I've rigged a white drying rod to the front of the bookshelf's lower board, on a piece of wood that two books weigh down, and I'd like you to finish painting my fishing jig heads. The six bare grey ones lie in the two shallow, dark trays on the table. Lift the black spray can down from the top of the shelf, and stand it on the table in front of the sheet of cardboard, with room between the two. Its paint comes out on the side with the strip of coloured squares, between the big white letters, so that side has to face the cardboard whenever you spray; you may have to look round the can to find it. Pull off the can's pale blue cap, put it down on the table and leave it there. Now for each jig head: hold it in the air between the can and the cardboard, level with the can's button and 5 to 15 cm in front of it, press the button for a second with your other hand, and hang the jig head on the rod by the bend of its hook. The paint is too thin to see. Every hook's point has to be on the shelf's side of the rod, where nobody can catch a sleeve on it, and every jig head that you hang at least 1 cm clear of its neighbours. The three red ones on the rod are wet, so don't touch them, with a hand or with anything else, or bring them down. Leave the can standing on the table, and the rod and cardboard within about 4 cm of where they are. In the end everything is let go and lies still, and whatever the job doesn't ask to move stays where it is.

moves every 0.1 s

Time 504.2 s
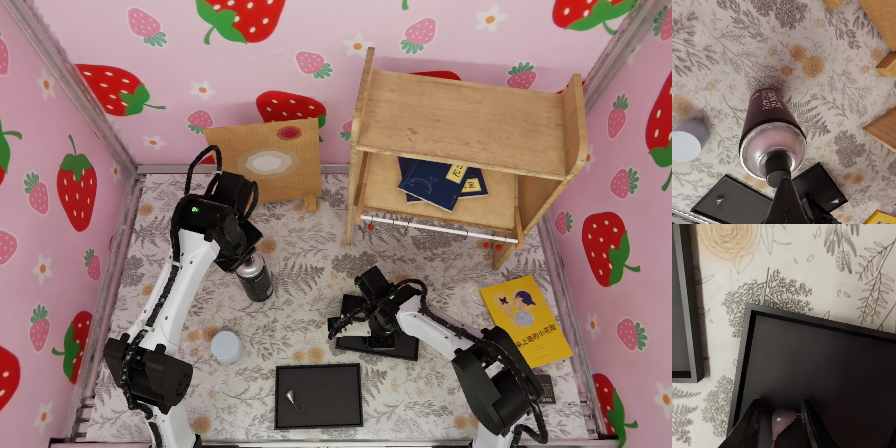C561 R520769319476597497494501600033 L454720351506598518568482571000

R507506499
R507506499
R507506499
R506505500
R504503501
R503502500
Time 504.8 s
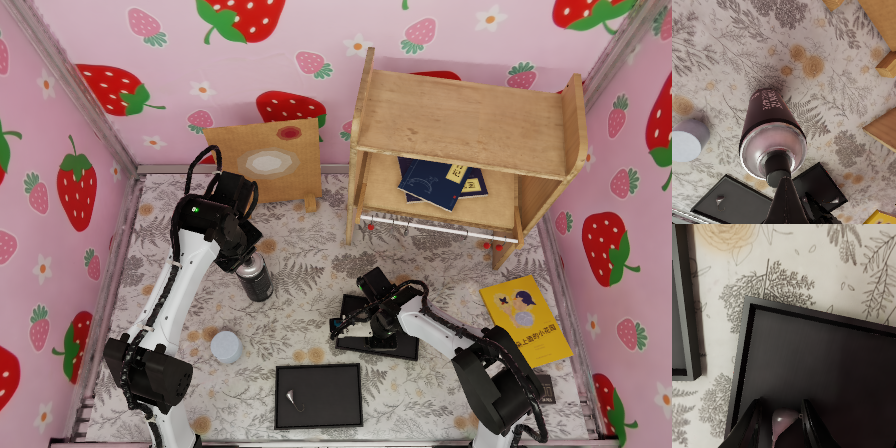C561 R521770319476597497494501600033 L454720351506598518568482571000

R503502500
R503502500
R503502499
R503502499
R503502499
R503502499
R503502499
R503502499
R503502499
R503502499
R503502499
R503502499499501498468
R503502499499501498468
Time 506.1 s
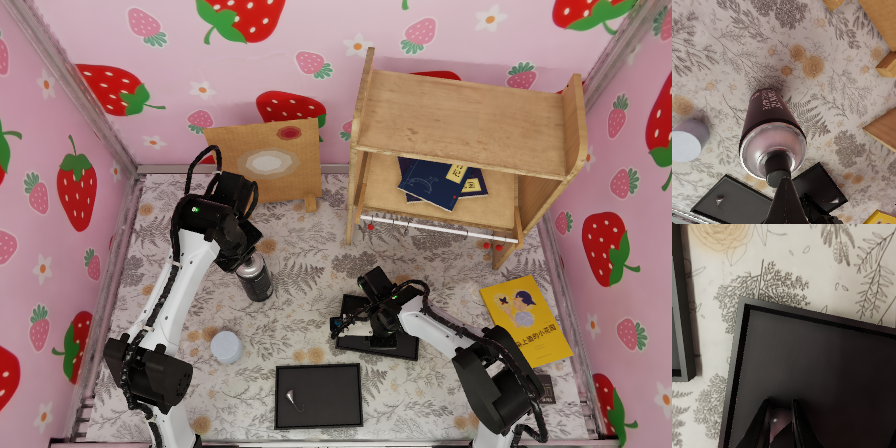C561 R521770320475597498494500600018 L454720351506598518568482571000

R502502498498500498484
R502501498498500498484
R502501498498500499484
R502501498
R502501498
R502501498
R502501498
R502501498
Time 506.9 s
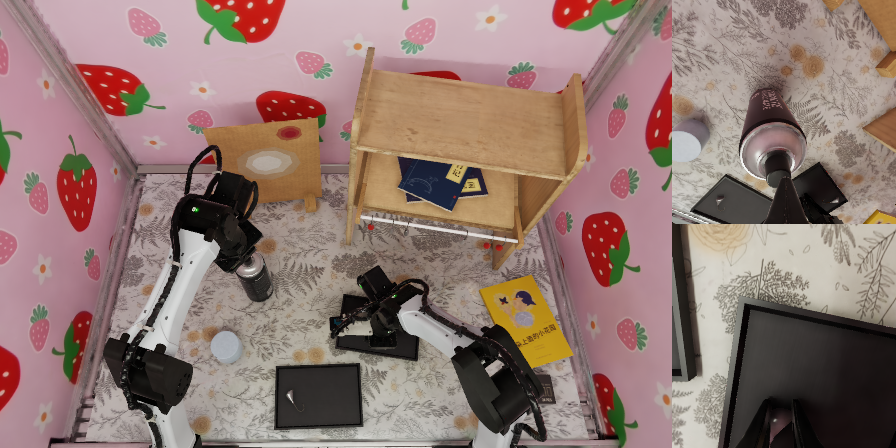C561 R521770320475597497494501600018 L454720351506598518568482571000

R502501498
R502501498
R502501498
R502501498
R501501498
R501501498
R501501498
R501501498
R501501498
R501501498
R501501498
R501501498
R501501498
R501501498
R501501499
R501501498
R502492496499497499490
R504484494499494498490
R503484495499485499490
R498484502502478501490
R492484510505473504490
R487484516507471507490
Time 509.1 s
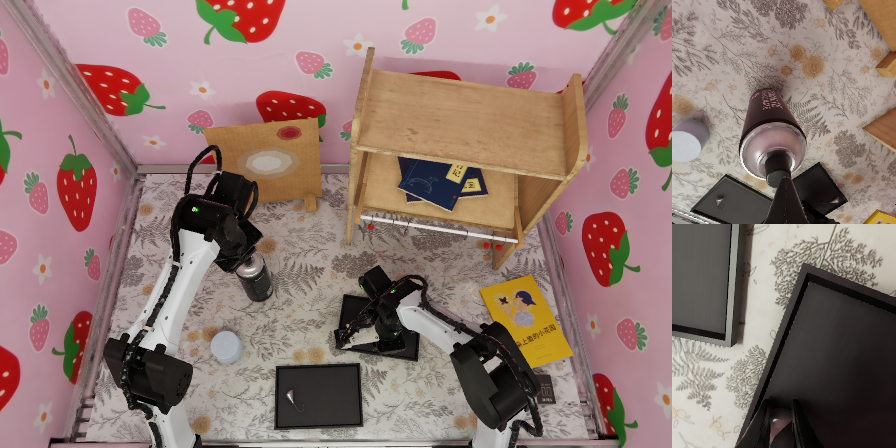C561 R526769314484598485476511596018 L454720351506598518568482571000

R486484517507469509490
R486485516507469509490
R484485518507471510490
R483486518507473510490
R483486518507481510490
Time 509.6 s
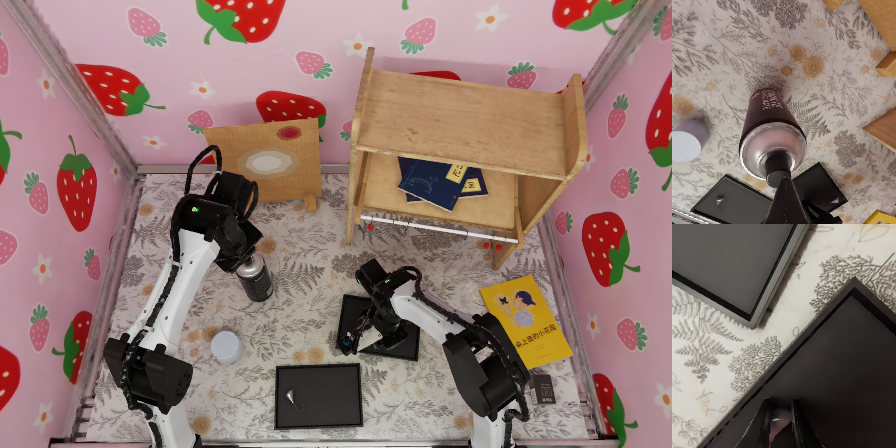C561 R526769315488597479445511583018 L454720351506598518568482571000

R483486517507488510490
R483489516507494509490
R482492518507496509490
R482494519507498509490
R482495518507498509490
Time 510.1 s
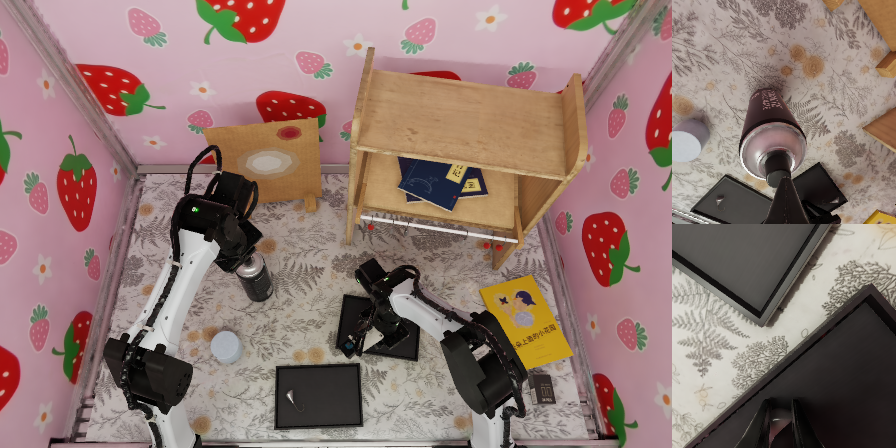C561 R526769315489597478439511579018 L454720351506598518568482571000

R482498517507499509490
R483499517507499509490
R483499517507499509490
R482499517507499509490
R482499517507499508490
R483499517507499508490
R483499517507499508490
R482499517507499508490
R482499517507499508490
R482499517507499508490
R483499516507499508515
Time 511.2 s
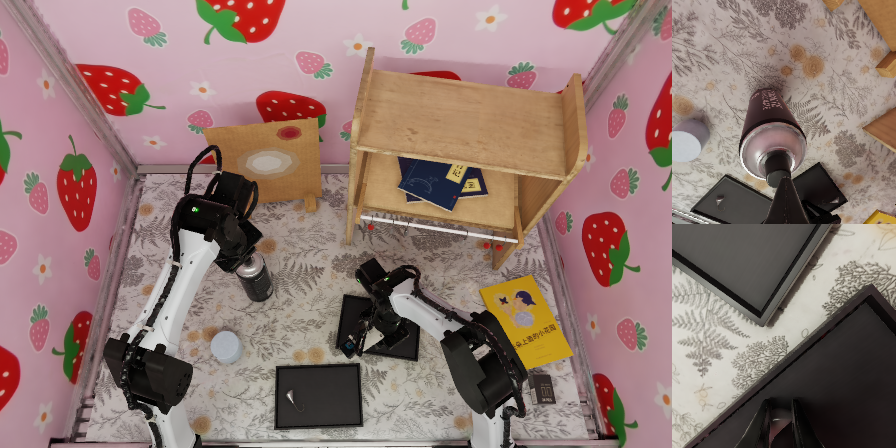C561 R526769315489597478439511579018 L454720351506598518568482571000

R484499516506499508515
R486490515507498506514
R486482517509498504500
R485478521514493499500
R486474524518490494500
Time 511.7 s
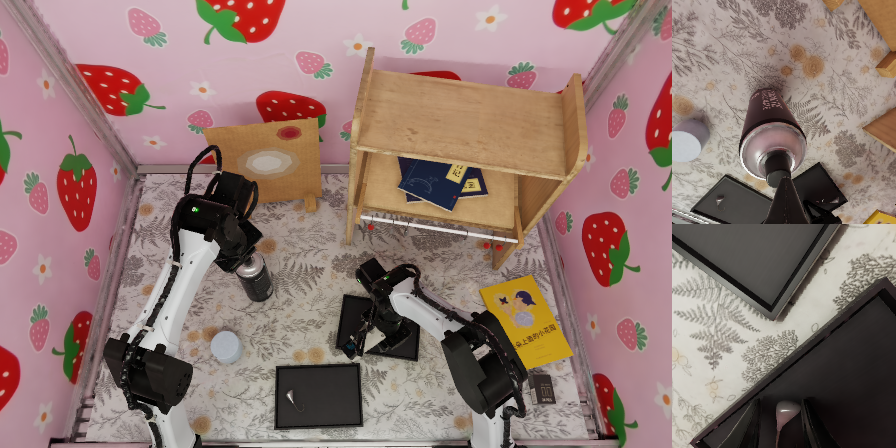C561 R528768315494597478438514578032 L454720351506598518568482571000

R482471522520486492500
R481471518519485491500
R484475516515512493500
R487480516513540496500
R489484516512562498500
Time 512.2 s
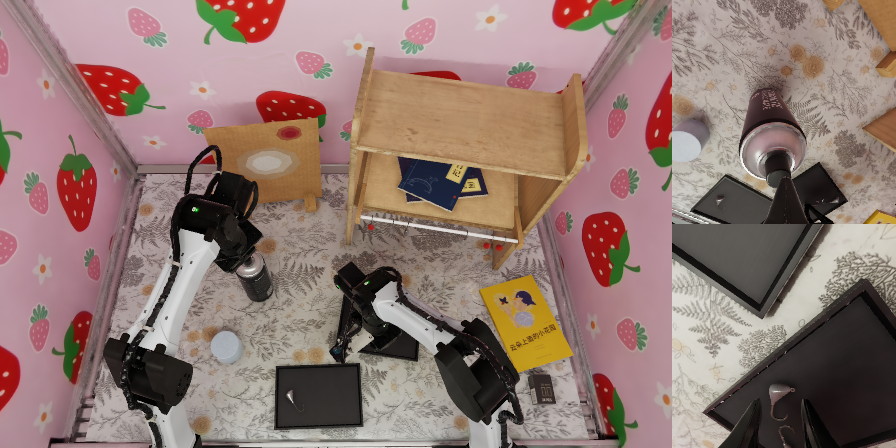C561 R526764316510599488447515584032 L454720351506598518568482571000

R487485516512573499500
R485485515512579500500
R484485515512581501500
R483485516513582501500
R482486516513583501500
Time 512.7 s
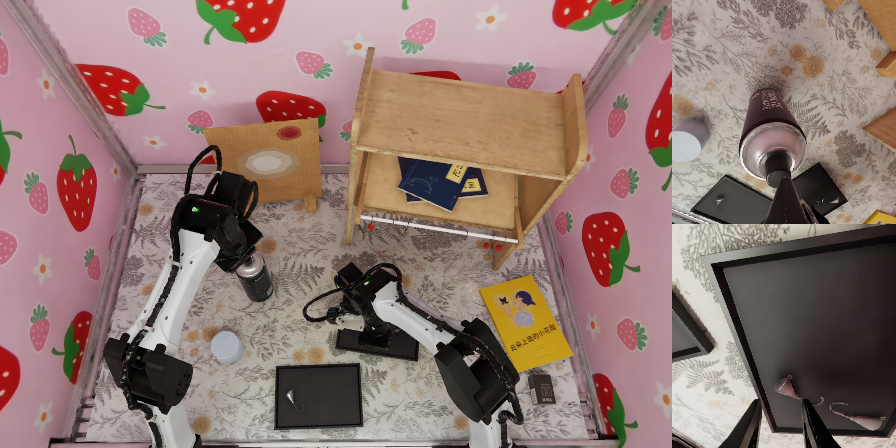C561 R527764316512598486537508593032 L454720351506598518568482571000

R482486516513583502500
R481486516513584502500
R481486516513584502500
R481486516513584502500
R481486516513583502500
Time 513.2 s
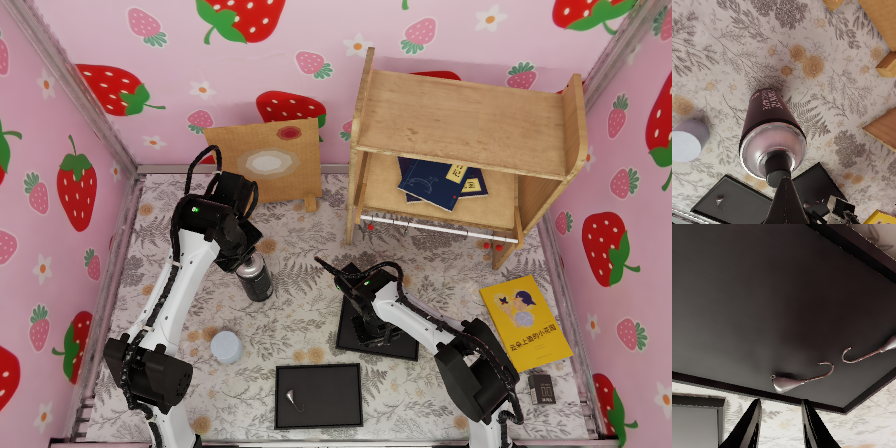C561 R527764316510598486598493520032 L454720351506598518568482571000

R481486516513583502500
R481486516513584502500
R481486516513584502500
R481486516513584502500
R481486516513584502500
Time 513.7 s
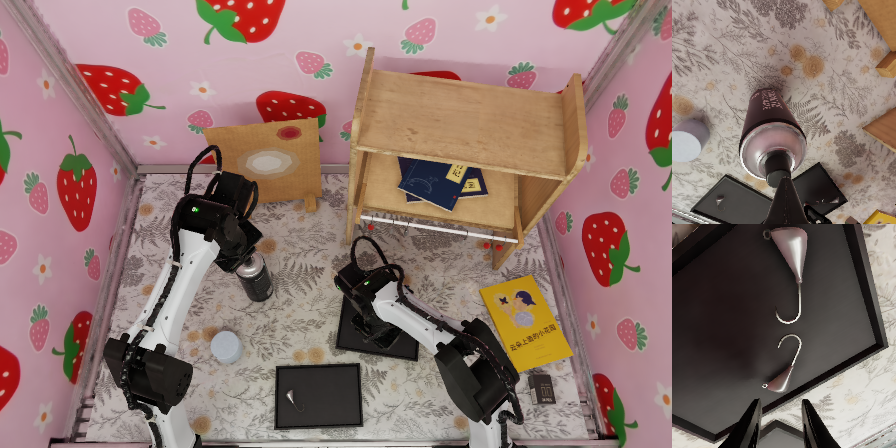C561 R527764316508599486569484429032 L454720351506598518568482571000

R482486517518557498500
R483486518521530494500
R484485520523507490500
R486486521524496487500
R491486523524491485500
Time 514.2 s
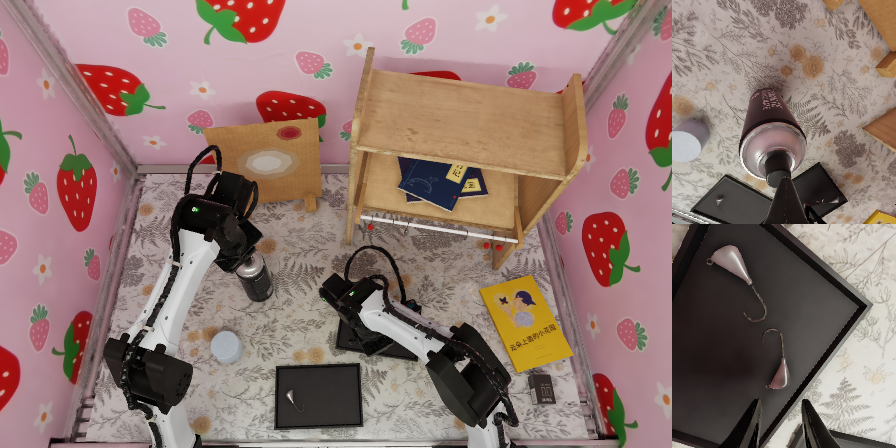C561 R526763316522597498544488411032 L454720351506598518568482571000

R493485523524489484500
R492484524524488484500
R491483523524487485500
R488485520521488488500
R485486517518489491500
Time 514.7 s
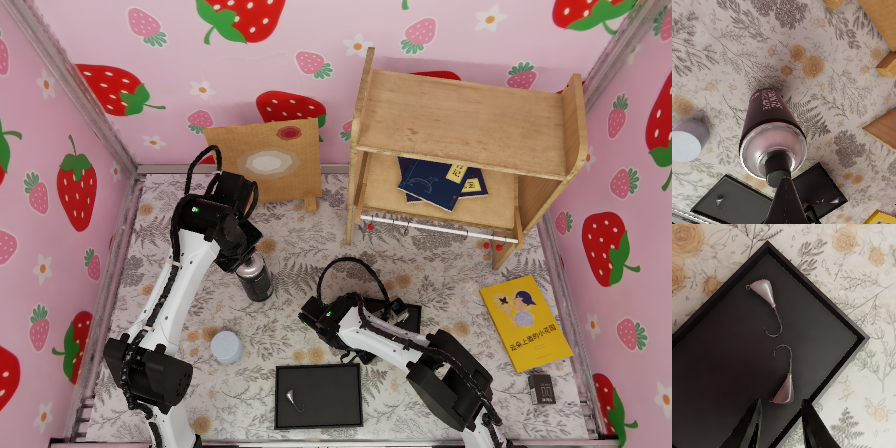C561 R527763317544588519556489418032 L454720351506598518568482571000

R484488515516491494500
R484487515513494499500
R484486515512497502500
R485486516510498505500
R484487515509499505500
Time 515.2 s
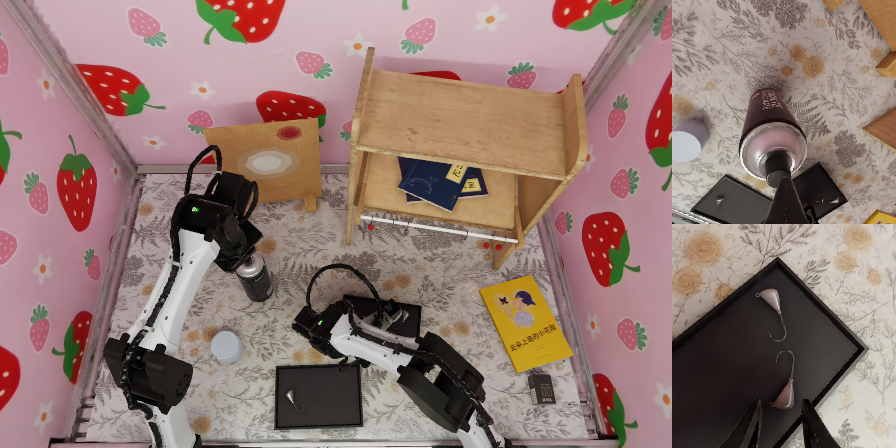C561 R527763317550583525560488421032 L454720351506598518568482571000

R484488514509499506500
R483488514509499506500
R486490511508499506500
R488493508506499505500
R492495505504499504500
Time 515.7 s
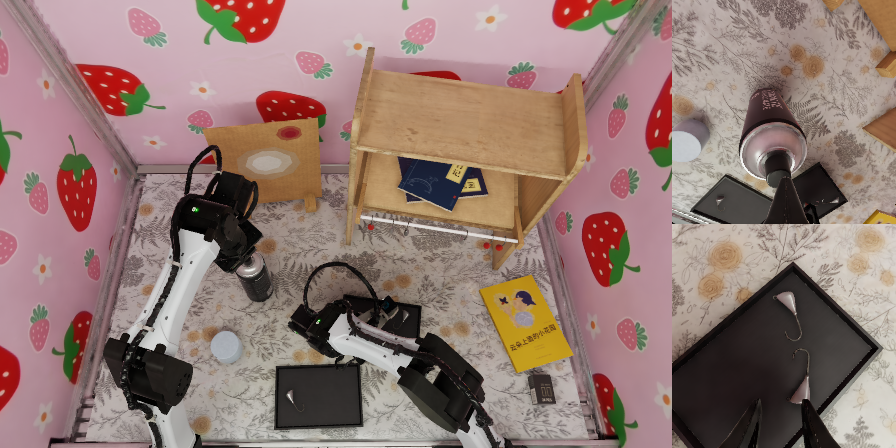C561 R524761320547583531561494421032 L454720351506598518568482571000

R494495503503500503500
R497495502
R498495501
R499496500
R500497500
